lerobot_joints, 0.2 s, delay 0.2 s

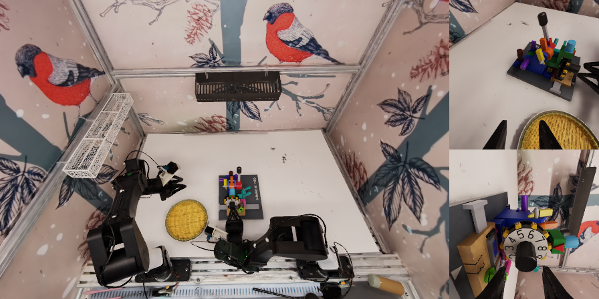R joints 85 122 45 43 83 -56, 197 33 82, 100 1 -8, 8 0 100, 35. L joints 17 77 53 -50 58 72, 284 242 184, 38 -77 -52, -90 -44 0, 32. Camera -119 63 883, 64 0 -77, -2 -100 -1
{"right_j1.pos": 85.2, "right_j2.pos": 121.7, "right_j3.pos": 45.4, "right_j4.pos": 43.0, "right_j5.pos": 83.1, "right_j6.pos": -56.5, "right_grip.pos": 39, "left_j1.pos": 16.6, "left_j2.pos": 77.3, "left_j3.pos": 52.7, "left_j4.pos": -50.2, "left_j5.pos": 58.1, "left_j6.pos": 72.4, "left_grip.pos": 37}

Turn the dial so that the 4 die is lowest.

{"right_j1.pos": 85.1, "right_j2.pos": 121.6, "right_j3.pos": 45.7, "right_j4.pos": 43.0, "right_j5.pos": 82.8, "right_j6.pos": -56.4, "right_grip.pos": 39, "left_j1.pos": 16.6, "left_j2.pos": 77.3, "left_j3.pos": 52.7, "left_j4.pos": -50.2, "left_j5.pos": 58.1, "left_j6.pos": 72.4, "left_grip.pos": 36}
